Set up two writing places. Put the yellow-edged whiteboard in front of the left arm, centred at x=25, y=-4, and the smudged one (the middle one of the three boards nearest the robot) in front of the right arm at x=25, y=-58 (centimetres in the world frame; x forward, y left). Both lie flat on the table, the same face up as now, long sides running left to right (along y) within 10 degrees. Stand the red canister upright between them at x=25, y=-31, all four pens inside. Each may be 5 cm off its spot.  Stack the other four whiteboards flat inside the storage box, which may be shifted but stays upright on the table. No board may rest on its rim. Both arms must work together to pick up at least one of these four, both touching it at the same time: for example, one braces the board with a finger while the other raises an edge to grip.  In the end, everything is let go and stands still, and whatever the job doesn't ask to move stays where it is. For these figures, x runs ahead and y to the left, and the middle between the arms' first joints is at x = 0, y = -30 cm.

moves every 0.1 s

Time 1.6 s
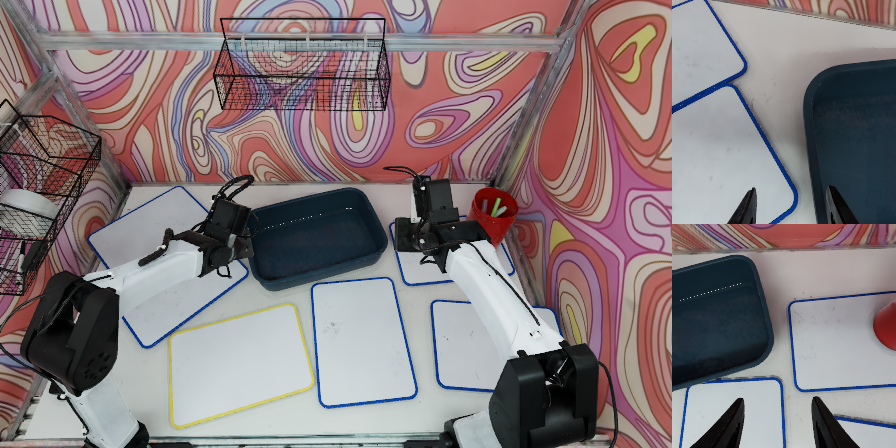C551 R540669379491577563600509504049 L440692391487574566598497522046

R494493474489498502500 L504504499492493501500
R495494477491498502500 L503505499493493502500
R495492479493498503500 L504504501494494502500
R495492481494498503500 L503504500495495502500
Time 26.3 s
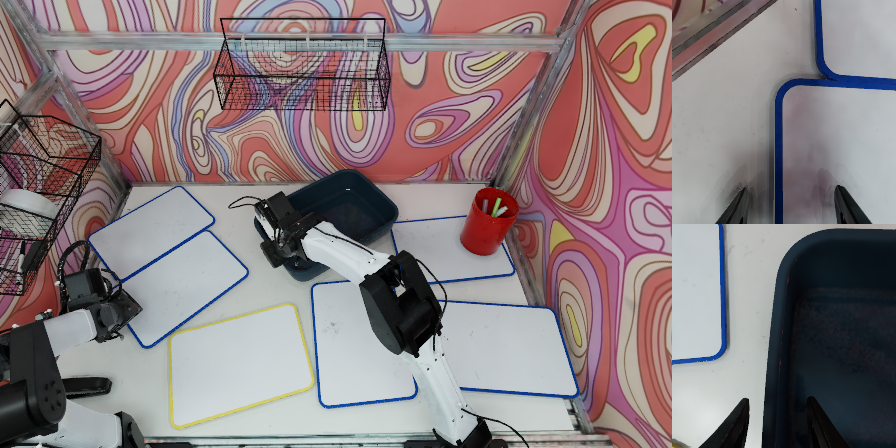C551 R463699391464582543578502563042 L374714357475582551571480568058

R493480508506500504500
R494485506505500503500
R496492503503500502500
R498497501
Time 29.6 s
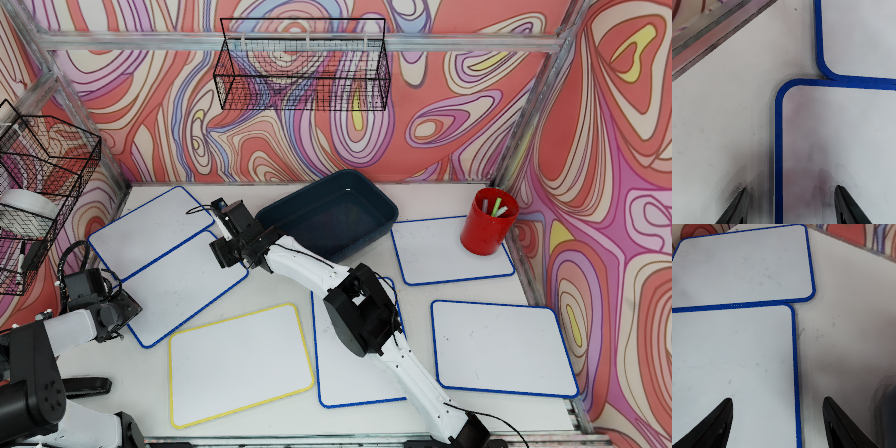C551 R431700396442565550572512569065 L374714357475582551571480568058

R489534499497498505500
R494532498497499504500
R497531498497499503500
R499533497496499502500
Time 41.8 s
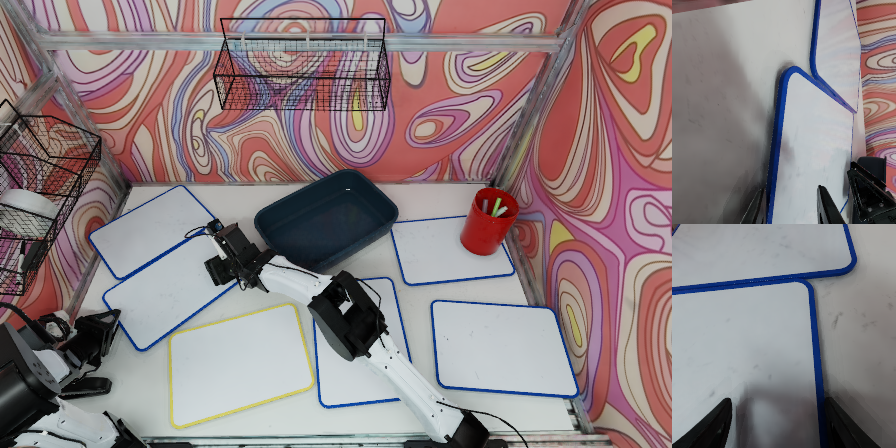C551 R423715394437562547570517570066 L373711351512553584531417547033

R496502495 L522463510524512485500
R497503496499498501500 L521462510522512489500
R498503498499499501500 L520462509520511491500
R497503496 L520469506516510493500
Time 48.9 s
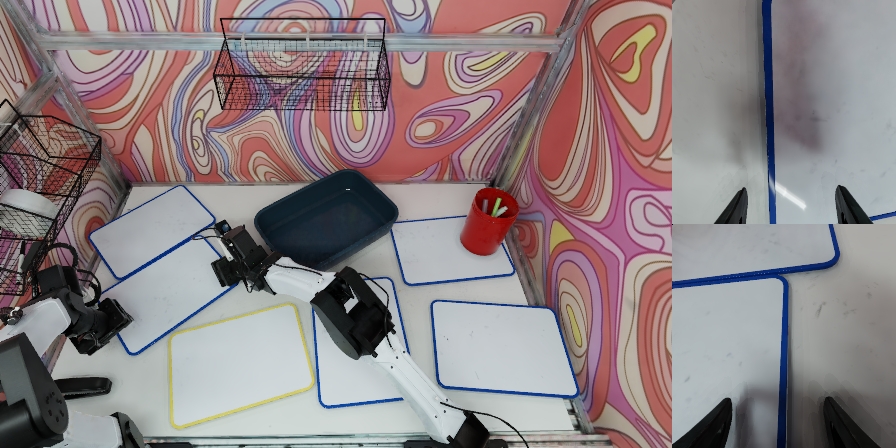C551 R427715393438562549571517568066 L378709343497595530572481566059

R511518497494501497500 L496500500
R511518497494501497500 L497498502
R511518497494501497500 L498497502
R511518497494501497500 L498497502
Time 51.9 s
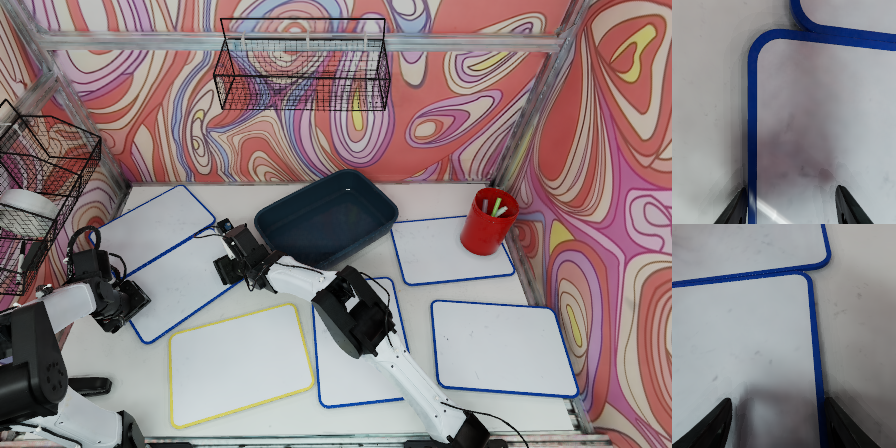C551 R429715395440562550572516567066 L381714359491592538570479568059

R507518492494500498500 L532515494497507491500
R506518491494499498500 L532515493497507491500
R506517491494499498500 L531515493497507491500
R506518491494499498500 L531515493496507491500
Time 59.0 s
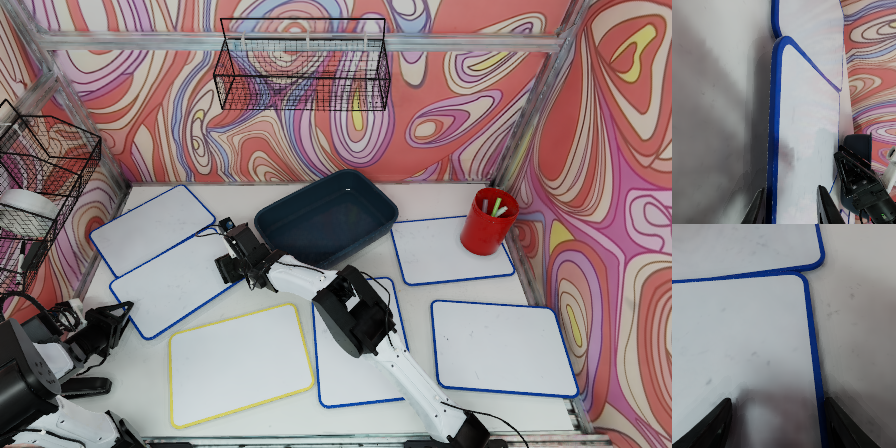C551 R429715395440562551573516566066 L380708355525548584534414538033

R496504494497498502500 L503468508520502485500
R498505496498499501500 L503466509518502488500
R498505495 L503470509514503493500
R498506494 L503473508512503495500
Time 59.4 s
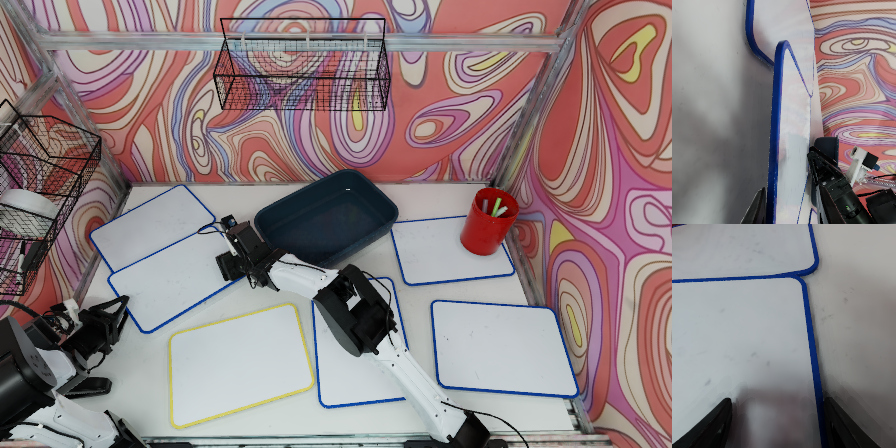C551 R430714397440561552574518565066 L380703356527534590523407529033

R498508493498497499500 L502477507510503496500
R499509493498498499500 L502478506509503496500
R499509492498497498500 L502482505508503497500
R499510492498497498500 L501486504507503499490
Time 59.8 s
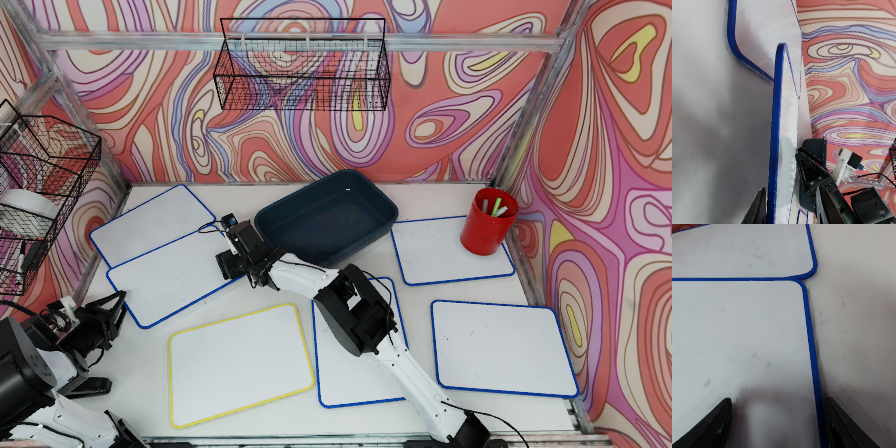C551 R430713398439560552574519565066 L380699357527529592519405524031

R499511492498497497500 L500488504506502500490
R499511491498497497500 L499491503505502501483
R499512490497497497500 L498494502504502502488
R497513488497496497500 L497497502503501502482
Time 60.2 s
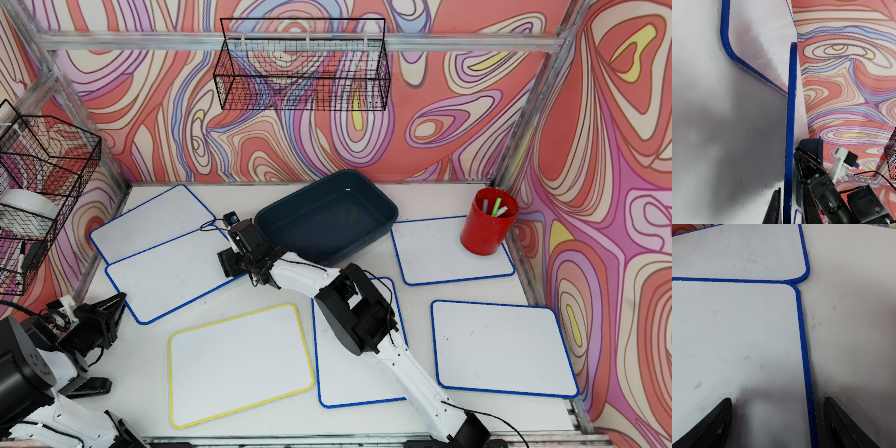C551 R431713399440559554575518563066 L380698358528527592519404522009

R496513486497496497500 L496498502503501503488
R496514485497496497500 L496498502503500502495
R496515485497495497500 L496500501
R497514486497496497500 L497499501
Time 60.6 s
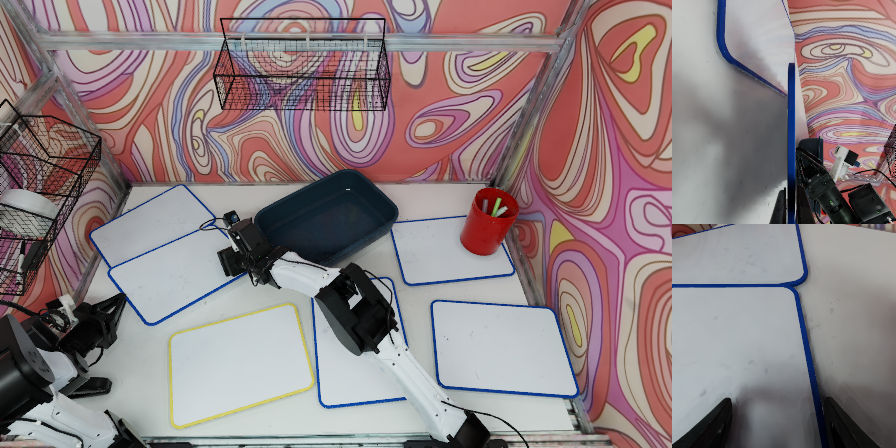C551 R431712399440559555575518563066 L380698358528526592520404521005

R496514486497496497500 L497498501
R496514486497496497500 L497498501
R496514486497496497500 L497498501
R497514486497496497500 L497498501
R496514486497496497500 L498498501
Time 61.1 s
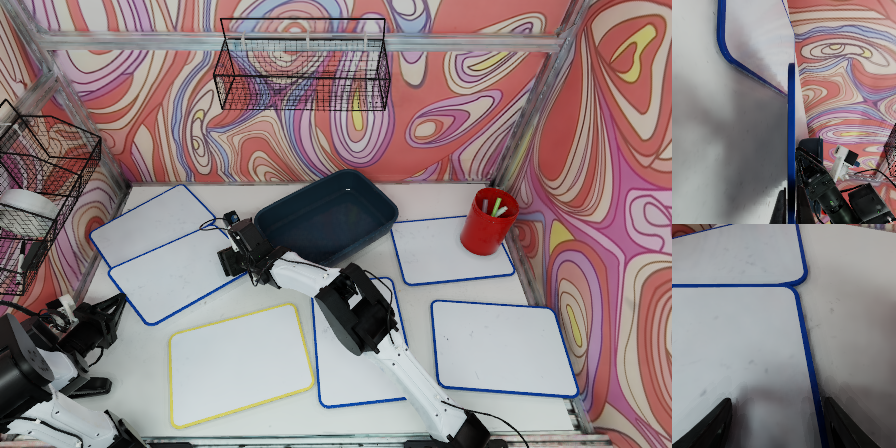C551 R431713399440559555575518563066 L380698358528526592520404521005

R496514486497496497500 L498498501
R496514485497495497500 L499498501
R496514486497495497500 L499498502
R497514486497496497500 L499498502
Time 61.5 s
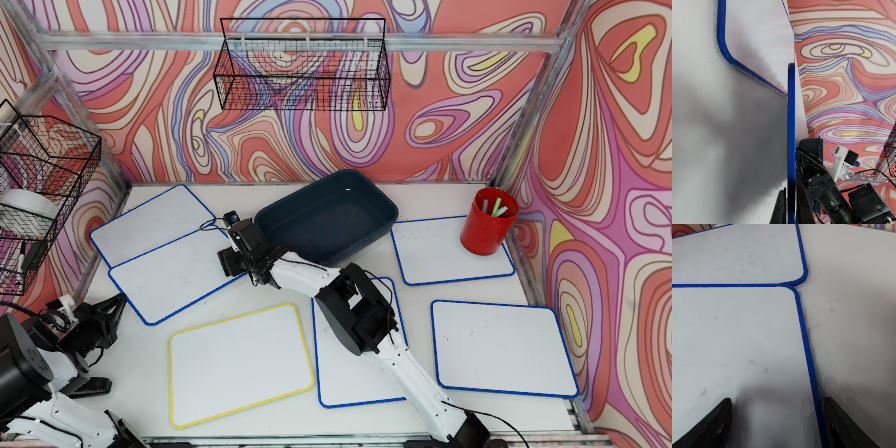C551 R431713399440559555575518563066 L380698358528526592520404520005

R496514486497496497500 L499498501
R497514486497496497500 L498498501
R497514486497496497500 L499497501
R497513486497496497500 L499498501
R497514486497496497500 L499498501
R497514486497496497500 L499498501
R497514486497496497500 L499498501
R497514486497496497500 L499498501
R497514486496496497500 L499498501
R497514486496496497500 L499498501
R497514486496496497500 L499498501
R497513486496496497500 L499498501
R497513486496496497500 L499498501
R495513487496495497500 L499498501
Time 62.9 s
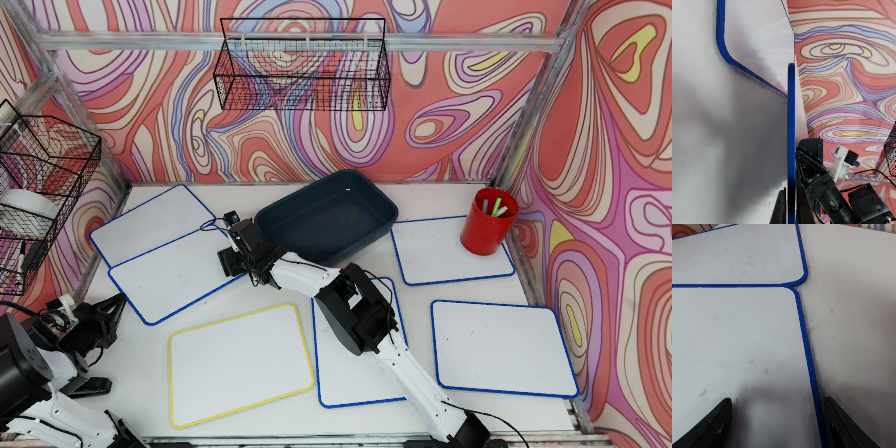C551 R431713400440558555575518563066 L380698358528525592520404520005

R494512489496494498500
R489511485495492499500 L502499500500501500496
R484510481495489500500 L504499500500502500496
R484510481495489500500 L504499500
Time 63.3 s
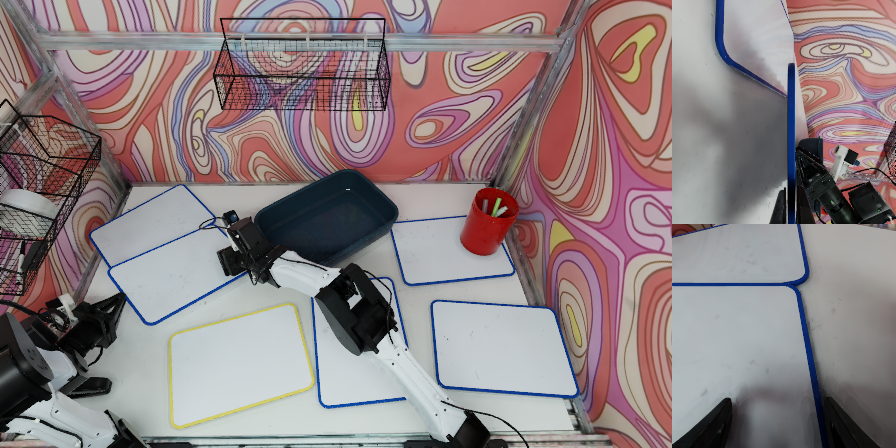C551 R430712399440559553575518564066 L380698358529525592520404520005

R482510478496489501500 L505500499500502499496
R482510476496489501500 L506500498
R481509475496489501500 L507500498500503498496
R479509473496488502500 L508500498500503498496
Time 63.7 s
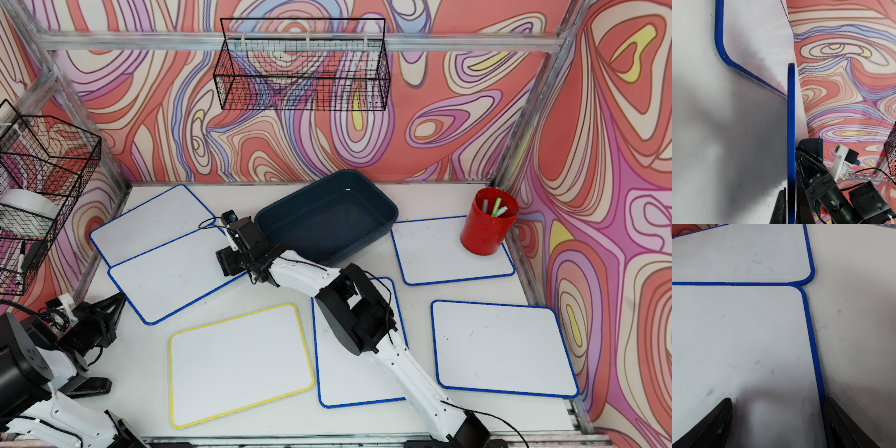C551 R430712399439559552574519565066 L380698358529525592520404520005

R479509473496488502500 L508500498500503498496
R479509472496488501500 L509500498500504498514
R478509472496488501500 L510499498500504498500
R479509472496489501500 L510499498499504497500
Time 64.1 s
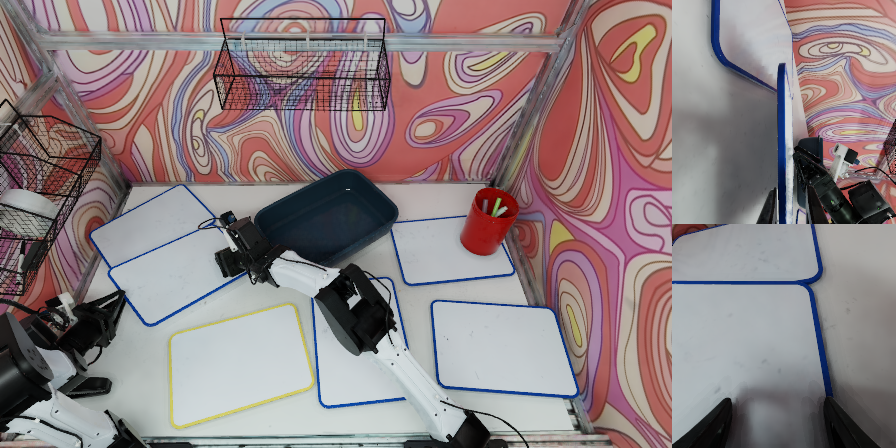C551 R429712398437559550572521567066 L380698358529525592521404519018

R480508474496490501500 L510499498499503497494
R482508475497490501500 L511499497499503497500
R482509475497491501500 L511498497499503497500
R482510475497491500500 L511499497499503496500
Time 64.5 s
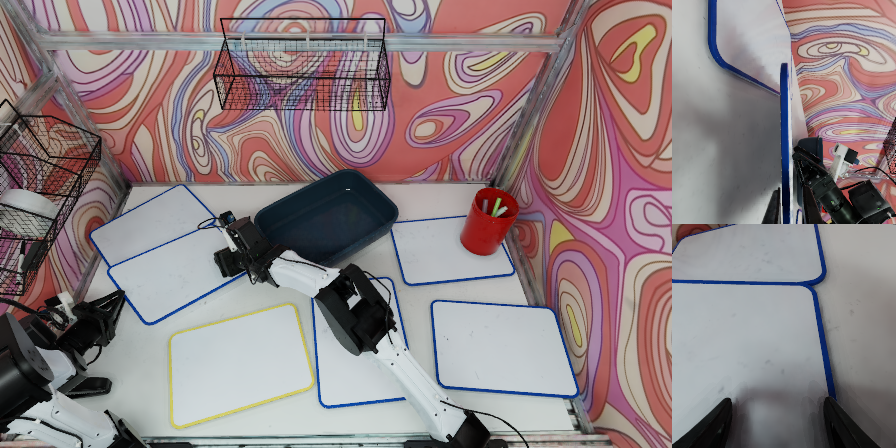C551 R428712398436559549571521567066 L380697359529525592522404519013

R483510476497491500500 L511500497498503496500
R483510476497491500500 L511501497498503496500
R483510476497491500500 L511501497498503496500
R483510476497491500500 L510502497498503496500
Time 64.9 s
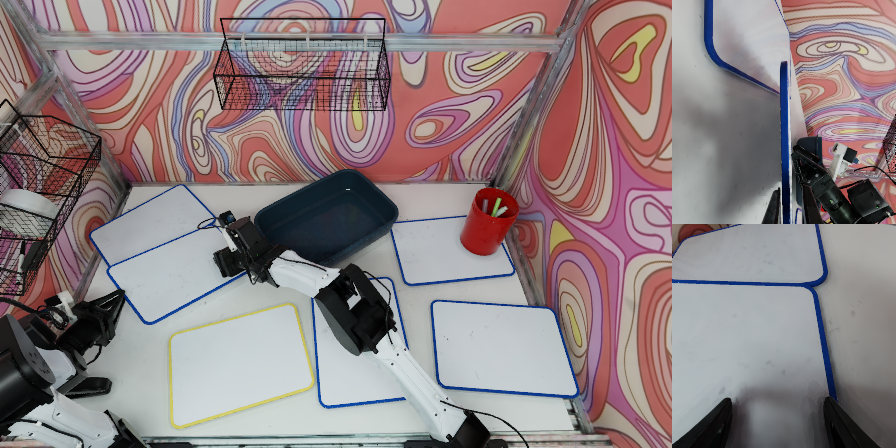C551 R428712398435559549571521568066 L380696359530525592522404519013

R484511476497491500500 L509503497498502496500
R484511476496492500500 L507503498498502497500
R484511476497492500500 L505502498
R484511476497492499500 L504502498
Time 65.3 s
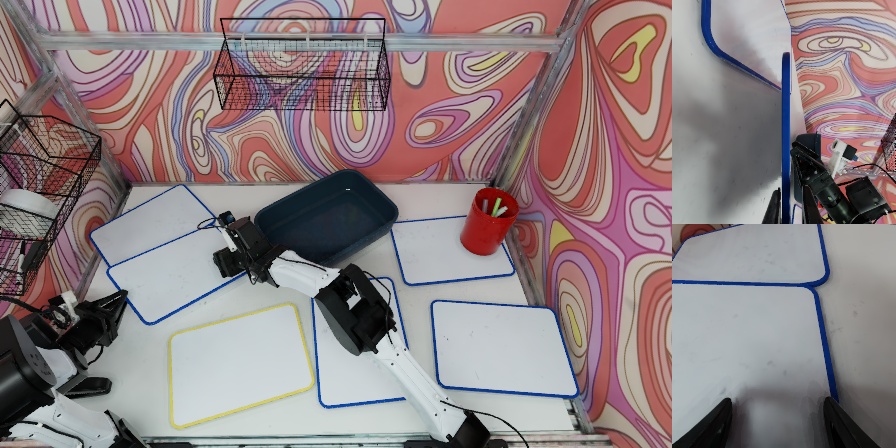C551 R428712397435559549570522568066 L382697358532525591520404520013

R485511477497492499500 L502502498
R485511477497492499500 L502502498
R485511477497492499500 L502501499
R485511477497492499500
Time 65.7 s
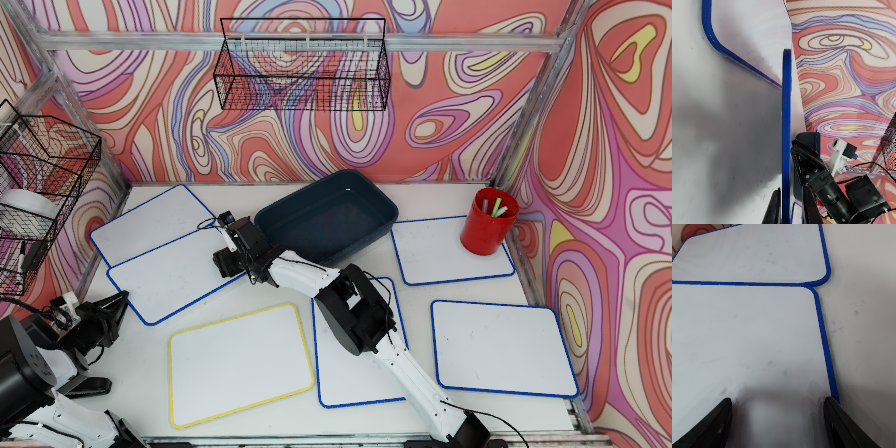C551 R427712397435559548570522568066 L382697358532525591519404520013

R485511477497493499500
R485511477497493499500
R485511478497493499500
R485511478497493499500 L501501501
R485511477497493499500 L503501503
R485511478497493500500 L504501505
R486511478497493500500 L503501507
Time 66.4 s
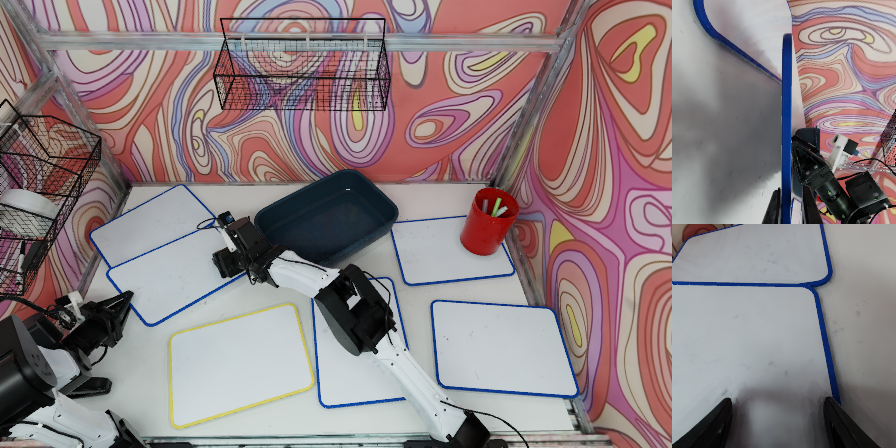C551 R427712397435558548570522568066 L385697358535525590519404520013

R486511478497493499500 L501501508
R486512478497493499500 L497502506500497501500
R487512478497493499500 L494504505500497501500
R487512478497493499500 L492505504500496501488
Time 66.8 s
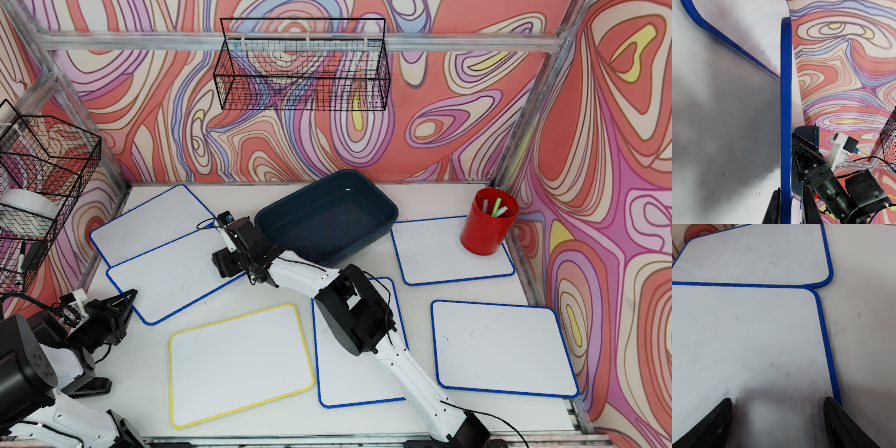C551 R427711397434558548569522569066 L387697359536525590519404519009

R487513478496493499500 L492505504500496501488
R488513478496493499500 L492504503500496502500
R487513478496493499500 L492503504500497501500
R487513478496493499500 L492503504500497501500
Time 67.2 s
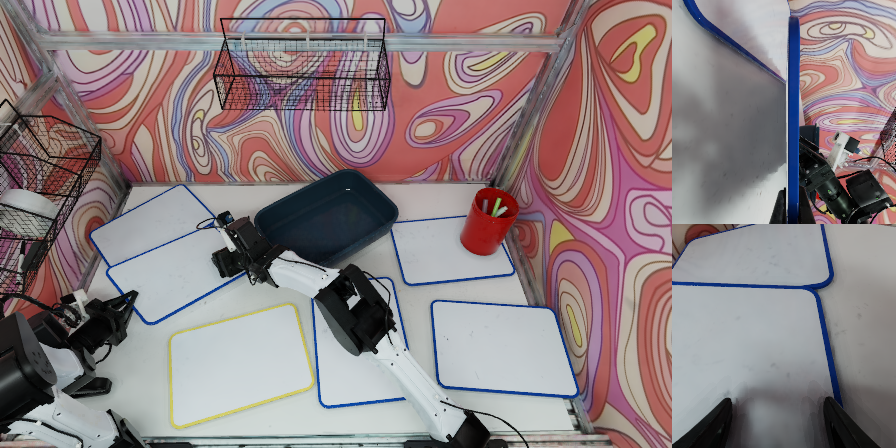C551 R427711397434558548569522569066 L387698359536525590518404519006

R487513478496493499500 L492503504500496501496
R487513478496493499500 L492503503500496502496
R487513478496493499500 L492502503500496502496
R487513478496493499500 L492502503500496502496
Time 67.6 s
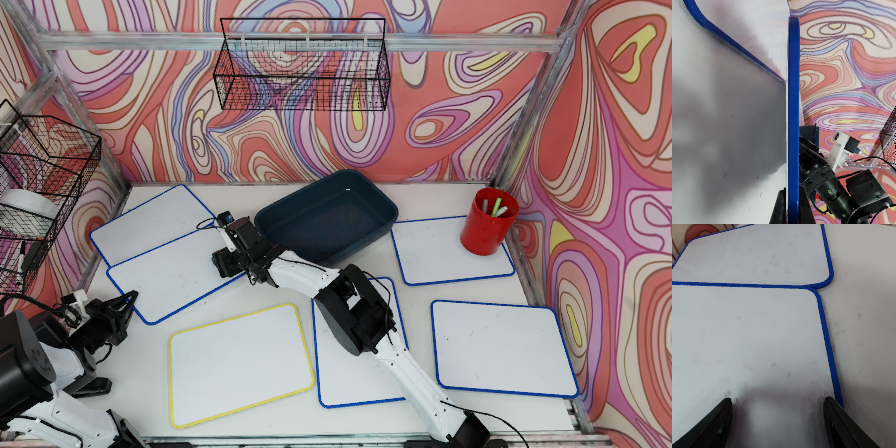C551 R427711397434558548569522569066 L387698359536524590518403519006

R487513478496493499500 L492502503500496502496
R487513478496493499500 L492502503500496502496
R487513478496493499500 L492502503500496502496
R487513478496493499500 L492502503499496502496
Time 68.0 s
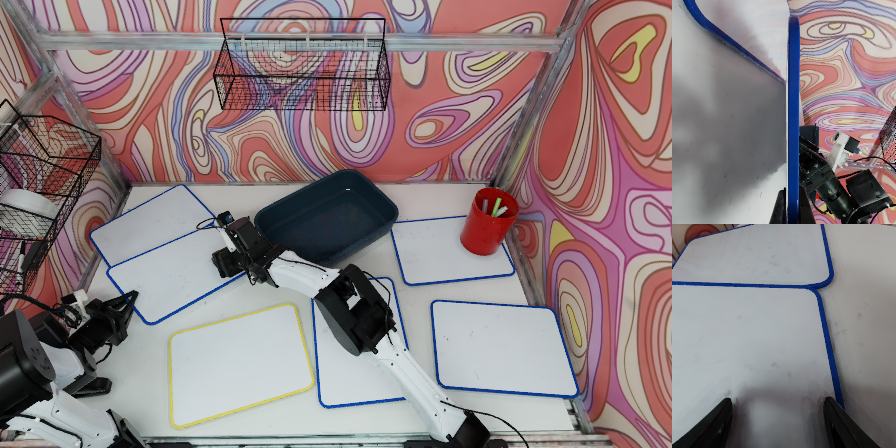C551 R427711397434558548569522569066 L387698359536524590518403519006

R487513478496493499500 L492501503499496502496
R490507482497494499500 L493500503500497502496
R492501487497495499500 L493499503501497502496
R495489494497497499500 L493497504501497503496
R498476501497499499500 L493496504502498503496
